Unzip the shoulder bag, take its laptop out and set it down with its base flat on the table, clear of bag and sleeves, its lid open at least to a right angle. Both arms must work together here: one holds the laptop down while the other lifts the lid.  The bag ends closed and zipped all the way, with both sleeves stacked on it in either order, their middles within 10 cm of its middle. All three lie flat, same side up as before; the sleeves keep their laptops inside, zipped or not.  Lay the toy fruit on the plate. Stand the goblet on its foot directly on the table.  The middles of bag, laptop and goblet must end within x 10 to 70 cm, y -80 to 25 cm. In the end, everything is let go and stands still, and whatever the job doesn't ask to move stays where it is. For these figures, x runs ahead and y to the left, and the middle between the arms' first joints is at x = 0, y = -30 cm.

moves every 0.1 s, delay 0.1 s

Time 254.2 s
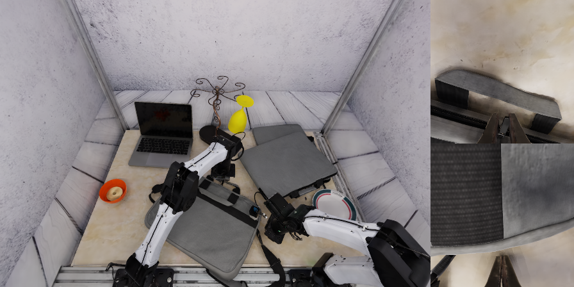C548 R555720324481597516552496585000 L510715378500600501600500496010

R491477507503500504500
R483478515506500507500
R479481520507500508500
R476482522508500509500
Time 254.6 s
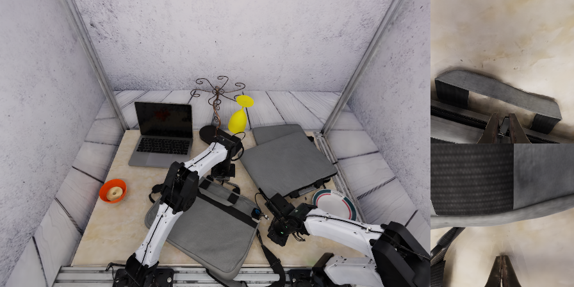C548 R557719322485598513552497585000 L510715378500600501600500496010

R474483522508500510500
R472483522508500511500
R473482522509500511500
R474480522509500511500
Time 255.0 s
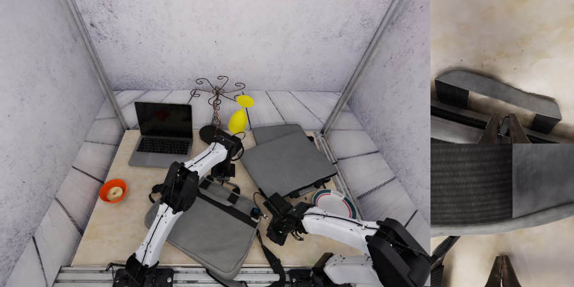C548 R556719322486598512553498585000 L510715378500600501600500496010

R475479521509499511500
R476480520508499510500
R476480520508499510500
R477480519508499510500
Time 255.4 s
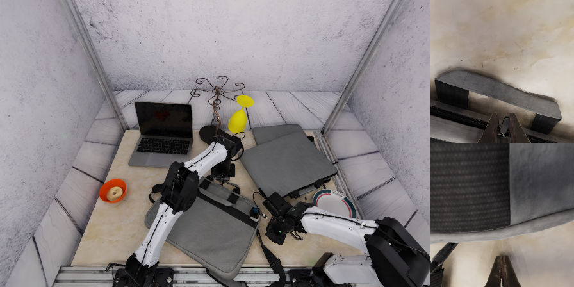C548 R556719323485598513553497585000 L510715378500600501600500496010

R480483516507499509500
R487489510505500507500
R493493504503500504500
R496497502
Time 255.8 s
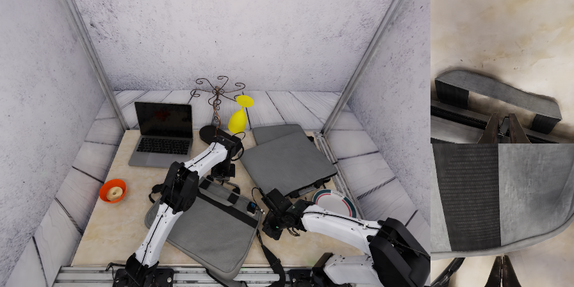C548 R551715328478596518552496585000 L510715378500600501600500496010

hold
hold
hold
hold
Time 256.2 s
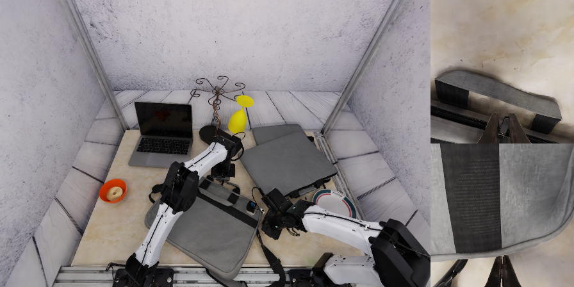C548 R550714328476595519552496585000 L510715378500600501600500496010

R498500502
R494500504
R491500506
R491502506499499499500
R493502509
R491499514501498500500
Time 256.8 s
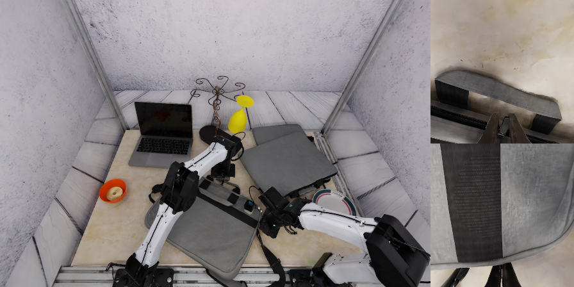C548 R548715329478596517552497585000 L510715378500600501600500496010

R488496519502497502500
R487495522503497503500 L501499499500502500491
R485494525504496504500 L503499498
R483493526505496504500 L504499497500504500491
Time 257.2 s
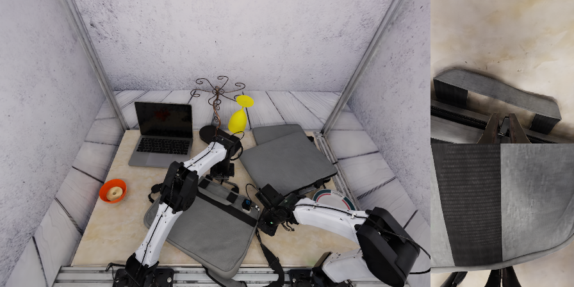C548 R547715330480597514551498586000 L509715378500600502600500497010

R481492528506496505500 L504498496500504500491
R480491529506496506500 L505498496500505500491
R479491531507495506500 L505498495499505500491
R479491532507495507500 L506497495499505500491
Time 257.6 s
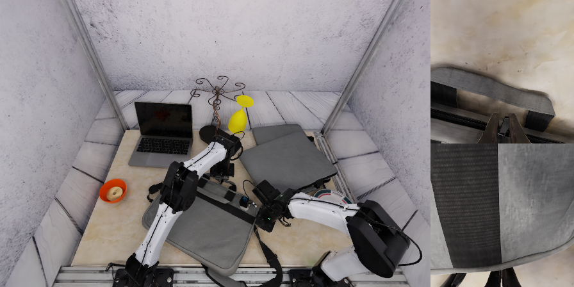C548 R546716333482598512549499587000 L509715378500600502600500495010

R478491533507495507500 L506497494499505499491
R478490533507495508500 L507497494499505499491
R477490532507495508500 L507497493499505499491
R478490530507495508500 L507497493499504499491
